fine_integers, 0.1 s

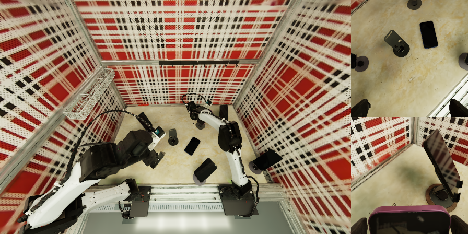R 528 -207 153, 56 -72 -41, -79 -62 1, 93. L 155 146 325, 53 -38 -76, -69 -71 -12, 93. Camera -53 54 799, 63 0 -77, 0 -100 0
52829,-20746,15260,20685,-9951,13327,9269,15477,14602,32509,25847,-11202,10123,9264

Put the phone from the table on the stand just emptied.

50866,-19060,17860,20808,-10153,13333,9380,17546,10907,31810,26154,-10821,9166,9380
